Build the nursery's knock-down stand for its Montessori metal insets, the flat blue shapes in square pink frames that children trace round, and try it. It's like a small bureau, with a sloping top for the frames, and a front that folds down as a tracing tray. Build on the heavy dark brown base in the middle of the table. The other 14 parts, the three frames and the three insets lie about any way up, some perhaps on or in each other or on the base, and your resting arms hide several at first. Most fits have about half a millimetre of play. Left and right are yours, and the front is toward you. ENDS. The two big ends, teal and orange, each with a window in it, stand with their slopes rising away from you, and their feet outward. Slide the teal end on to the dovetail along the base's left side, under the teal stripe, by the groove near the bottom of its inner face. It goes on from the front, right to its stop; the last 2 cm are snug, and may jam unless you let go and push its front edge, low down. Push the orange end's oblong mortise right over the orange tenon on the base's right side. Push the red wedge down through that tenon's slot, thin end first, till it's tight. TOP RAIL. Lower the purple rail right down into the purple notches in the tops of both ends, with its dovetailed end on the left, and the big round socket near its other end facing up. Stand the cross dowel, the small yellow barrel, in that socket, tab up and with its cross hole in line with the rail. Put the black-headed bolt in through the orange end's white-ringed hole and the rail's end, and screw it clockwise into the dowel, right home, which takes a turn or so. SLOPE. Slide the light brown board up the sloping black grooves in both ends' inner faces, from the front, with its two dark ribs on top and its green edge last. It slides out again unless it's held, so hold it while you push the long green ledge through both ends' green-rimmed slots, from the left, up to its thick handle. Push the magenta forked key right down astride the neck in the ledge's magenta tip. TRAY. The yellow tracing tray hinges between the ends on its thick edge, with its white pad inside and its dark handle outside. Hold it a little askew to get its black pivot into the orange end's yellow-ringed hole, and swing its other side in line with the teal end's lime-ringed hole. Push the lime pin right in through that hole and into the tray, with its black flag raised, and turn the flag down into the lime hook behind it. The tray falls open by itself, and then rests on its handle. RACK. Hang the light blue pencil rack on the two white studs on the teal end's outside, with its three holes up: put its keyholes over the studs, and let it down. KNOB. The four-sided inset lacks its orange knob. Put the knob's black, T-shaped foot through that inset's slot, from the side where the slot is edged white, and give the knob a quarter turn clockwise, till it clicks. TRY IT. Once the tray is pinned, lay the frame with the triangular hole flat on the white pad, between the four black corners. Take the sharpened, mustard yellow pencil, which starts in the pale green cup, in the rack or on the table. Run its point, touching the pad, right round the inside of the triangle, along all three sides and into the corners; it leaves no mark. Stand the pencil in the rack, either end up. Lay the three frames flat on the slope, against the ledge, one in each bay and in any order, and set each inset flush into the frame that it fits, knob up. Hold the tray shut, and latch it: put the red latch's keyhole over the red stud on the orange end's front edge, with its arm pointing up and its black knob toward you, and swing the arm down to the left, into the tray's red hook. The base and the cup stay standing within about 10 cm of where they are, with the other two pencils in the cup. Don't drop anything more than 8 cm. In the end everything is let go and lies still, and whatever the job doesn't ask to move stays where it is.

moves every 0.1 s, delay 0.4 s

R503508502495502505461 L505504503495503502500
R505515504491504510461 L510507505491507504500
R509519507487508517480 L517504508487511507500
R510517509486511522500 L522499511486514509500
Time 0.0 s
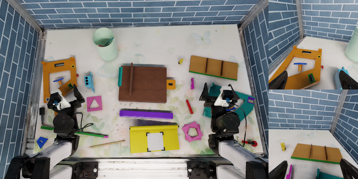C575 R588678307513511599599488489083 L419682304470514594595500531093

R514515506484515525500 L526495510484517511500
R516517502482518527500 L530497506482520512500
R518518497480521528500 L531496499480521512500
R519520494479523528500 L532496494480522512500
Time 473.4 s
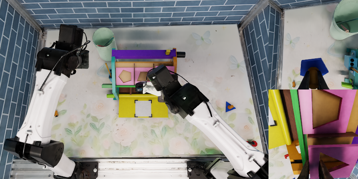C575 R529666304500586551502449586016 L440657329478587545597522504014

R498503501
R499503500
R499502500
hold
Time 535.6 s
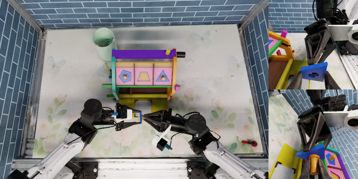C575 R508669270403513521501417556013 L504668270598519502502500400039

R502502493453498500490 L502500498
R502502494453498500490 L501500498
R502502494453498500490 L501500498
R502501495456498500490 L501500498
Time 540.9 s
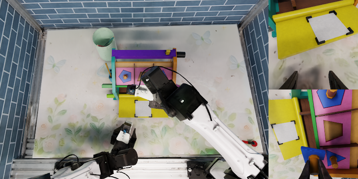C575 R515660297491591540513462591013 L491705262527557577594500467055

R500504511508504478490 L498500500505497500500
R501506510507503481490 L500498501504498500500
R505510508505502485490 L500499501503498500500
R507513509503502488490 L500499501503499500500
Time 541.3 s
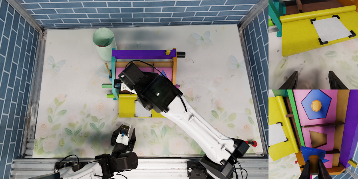C575 R508658304507587549508451587013 L490706262525553581595500470055

R510515507501502490490
R509517507500502491490
R509519506499501492490
R508517505499501492490
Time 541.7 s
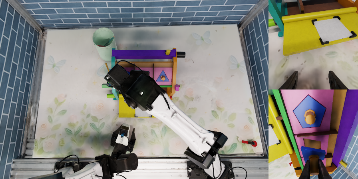C575 R507658306514584553505446584013 L490706262525552582596500471055

R508515504499501492490
R508509504500501493490
R509509504500501493490
R509509504500501493490
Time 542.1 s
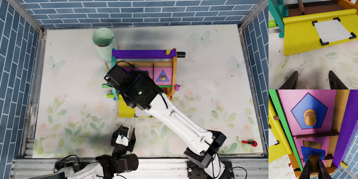C575 R507661306515584553504446584013 L490705262524550583596500472055

R509509503499501493490
R508508503499500493490
R506507501499500494490
R504504500499500496490
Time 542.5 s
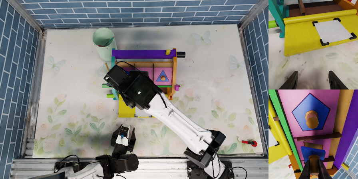C575 R507662307516583553505445584013 L490705262524550583596500472055

R503500499
R501499498
hold
hold
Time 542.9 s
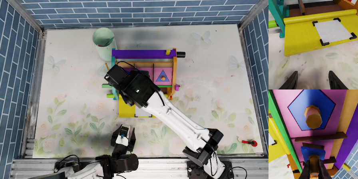C575 R509664308521582553503446584013 L490705262524550583596500472055

R499498500
R498498500
R498498500
hold
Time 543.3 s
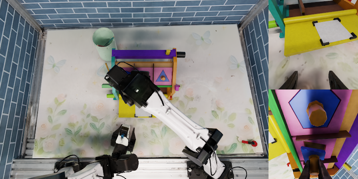C575 R509664307522583552502446584013 L490705262524550583596500472055

hold
hold
hold
hold
hold
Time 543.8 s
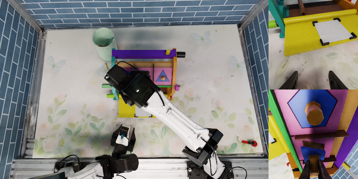C575 R509664308521582553502446584013 L490705262524550583596500472055

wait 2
R501502502
R501504505500499501490
R501504504
R501503504
R501500502
R500498501
hold
R501498500
R501498500
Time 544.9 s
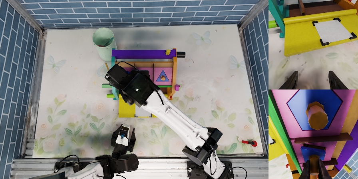C575 R509665308521582553501446584013 L490705262524550583596500472055

R501497499
R501496498
R501496497
R501496497
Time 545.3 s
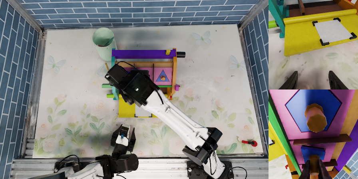C575 R509666309521582553501446584013 L490705262524550583596500472055

R501496497
R501497498
R501499499
hold
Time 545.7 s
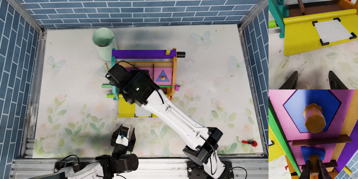C575 R509665309520582553502446584013 L490705262524550583596500472055

hold
hold
hold
R500498501
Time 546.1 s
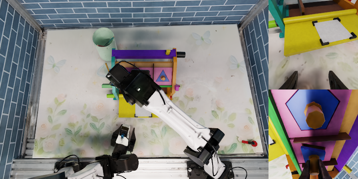C575 R509665308520583552502447585013 L490705262524550583596500472055

R501498502
R501498503
R500499503
R500501504
R500502505
R500504506
R500505507
R500504507
R499504507
R499504507
R499504506
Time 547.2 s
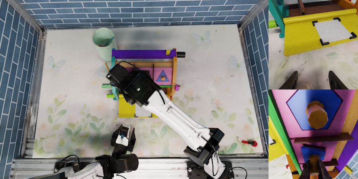C575 R509665308520583552502447585013 L490705262524550583596500472055

R499504506
R499504506
R499504506
R499504506
R499504506
R500500500500500500490
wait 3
R500498501
R500497501
R500497501
R500497501
R499498499
R499498497
R500500496
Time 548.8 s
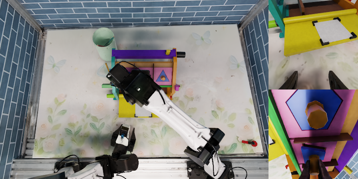C575 R509665309520583553502446584013 L490705262524550583596500472055

R501504495498499497490
R501505496498499497490
R500504497
R500503498
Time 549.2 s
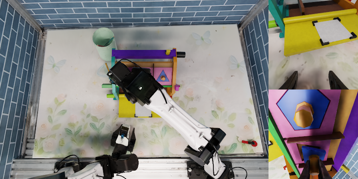C575 R509663310518582554503445583013 L490705262524550583596500472055

hold
hold
hold
R499500499
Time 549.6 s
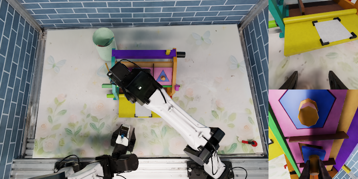C575 R510665310520583552502446584013 L490705262524550583596500472055

R499501498
R499501498
R499501498
R499501499
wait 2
R499502499
R498503500
R499503501
R499503502
R500504502
R500504502
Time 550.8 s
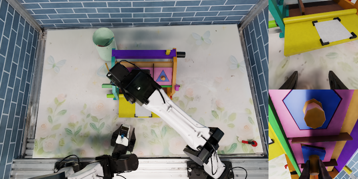C575 R509665309521583552501446584013 L490705262524550583596500472055

R500503501
R500502500
R499502500
R499502500
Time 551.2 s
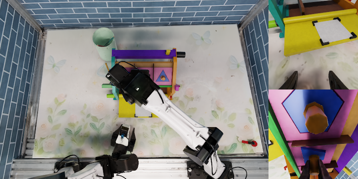C575 R509666310521582553500445584013 L490705262524550583596500472055

R499502500
R498502499
R498502499
R500500500500500500490
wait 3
R500500500500500500515
R499500500500500500515
R500500500500500500512
R500498500
R500498500
hold
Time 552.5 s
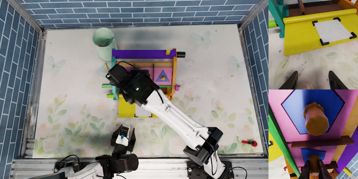C575 R509667310521582553500446584026 L490705262524550583596500472055

R501498501
R501498501
R501498501
R501498501
R501498501
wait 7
R506493490498500500513 L498502504500500500460
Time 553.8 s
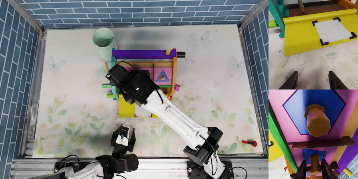C575 R509666310521582553500445584026 L490705262524550583596500472055

R513485480496499499513 L497503509500500499460
R530482470489501500507 L494505512500500499463
R545480462482502503500 L493505515500500498484
R558484456478506506500 L496503513
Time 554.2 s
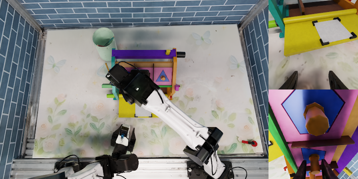C575 R509666310521582553500446584032 L490705262524550583596501472037

R566493456475509508500 L498501510
R571500464479513508500 L502498508501501497500
R570502472483516508500 L502498507502501497500
R570503477489518507500 L502498506
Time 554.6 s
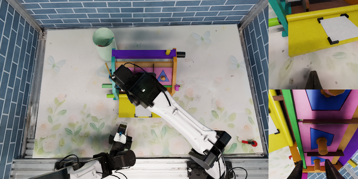C575 R523661301523589540504458591039 L486709265522552583596502472000

R570502479492520507500 L500499506
R570503476495520506500 L501497505
R569503476498521505500 L502496505
R566507474499520504500 L503496504
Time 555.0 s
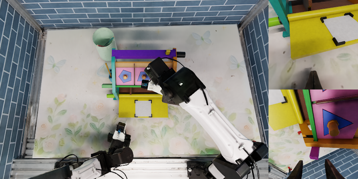C575 R545661295525594524522471593039 L485710266523551583596503471000

R564510474500520504500 L502497503
R560516473500518503500 L501497503
R558519473499516503500 L501497503
R554523473498513503500 L501498503
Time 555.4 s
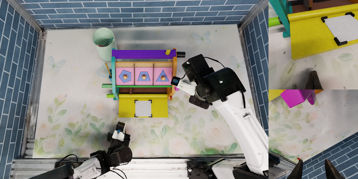C575 R574662287529595512548475584039 L485710267524551583596502471000

R553525474497511503500 L501498502
R550529474496508504500
R548531474496506504500
R545533474495503505500
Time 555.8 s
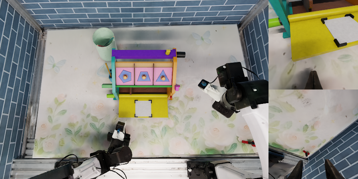C575 R595668278531595503566476571039 L485709267524550583596501471000

R544533473495501506500
R542534471495499507500
R540536468495499508500
R533536466495498508500
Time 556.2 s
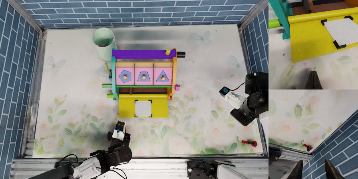C575 R614678268530595491576482562039 L486709268525550583596500471000

R527536466496498509500
R518532470497497508500
R513528474498498508500
R506524483500497507500
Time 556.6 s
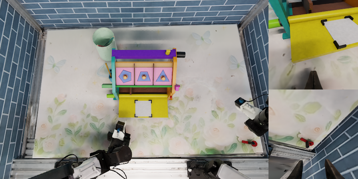C575 R627686257525595483581489558039 L486709268525550583596500471000

R501522488500497506500
R496520494501497505500
R494518497501497505500
R493516498501498505500
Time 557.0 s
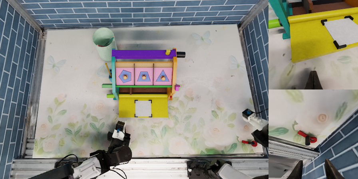C575 R635693247520595478583495555039 L486709268525550583596500471000

R492515498501498505500
R491512498501499505500
R491510498501499505500
R491508498501499505500
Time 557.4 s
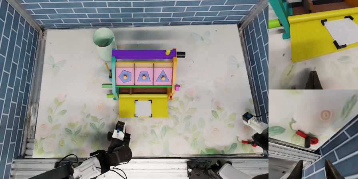C575 R636697246520596478583495556039 L486709268525550583596500471000

R491508497501499505500
R490508497500499505500
R490508497500499505500
R492506498500499505500
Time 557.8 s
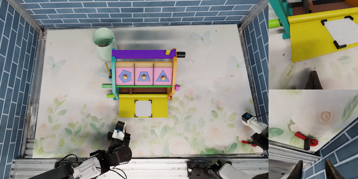C575 R636698246520596479582495556039 L486709268525550583596500471000

R494503499500499503500
R497502499
R498501499
hold
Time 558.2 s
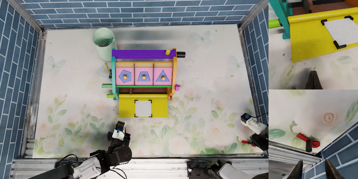C575 R635700245518596479582497557039 L486709268525550583596500471000

hold
hold
R500505498
R501510497
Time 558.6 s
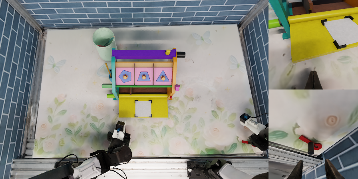C575 R634700245516596479582499557039 L486709268525550583596500471000

R501515495500499501500
R504517496
R506517498501500499500
R507517501
R506515502
R506512502501500498500
R505507502
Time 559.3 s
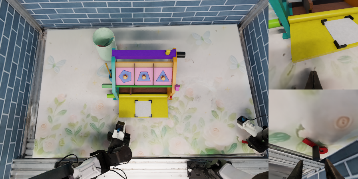C575 R633706242514596477582502557039 L485709268525550583596501471000

R505505502
R504503501
R504502501
R504501501
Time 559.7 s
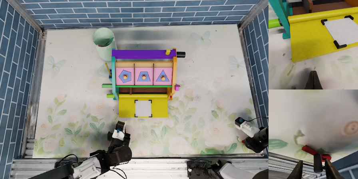C575 R633710242513596477582502557039 L485709268525550583596501471000

R503500501
R503500501
R503500501
R502500500
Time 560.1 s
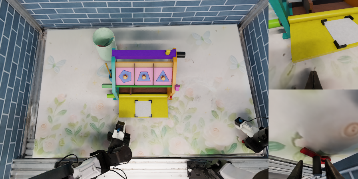C575 R633710242514596478582502557039 L486709268525550583596500471000

hold
hold
hold
hold
R500500500500500501461
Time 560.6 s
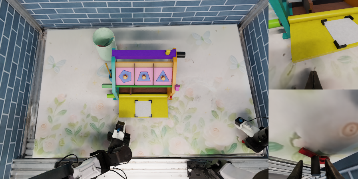C575 R634710242515596478582501557039 L486709268525550583596500471000

R500500500500500501461
R500500500500500501483
R500500500500500500488
R500500500500500500488
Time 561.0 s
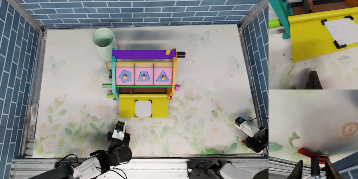C575 R634711242515596478582501557017 L486709268525550583596500471000

R500500500500500500488
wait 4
R501485500500503499490 L501499509500500501500
R503470501501505498490 L502498517499501501500
R499460519507508490490 L502495523499501502500
R494456537513511481490 L506491524
R478466545518513480490 L509482516500503500500
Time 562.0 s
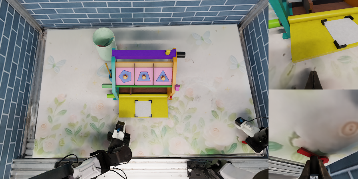C575 R634710242514596478582501557013 L485709268524550583596501472000

R469475545521516482490 L508476508500503500500
R466480542525519486490 L510466507
R464480542529520488490 L510462510502501498500
R463477544534519490490 L510463513502501498500
